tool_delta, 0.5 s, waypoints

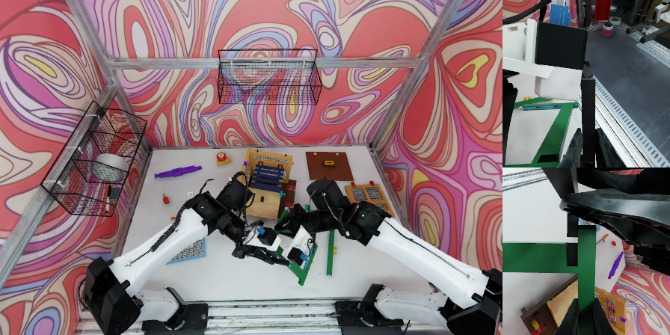R 79 654 304, -75 65 12, -60 -74 31, 14. L 48 643 217, 76 49 -44, -50 1 -86, 12. Camera 905, 0 77 63, 100 1 0

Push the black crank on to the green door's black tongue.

R499478508509500504486 L500503503503496499488
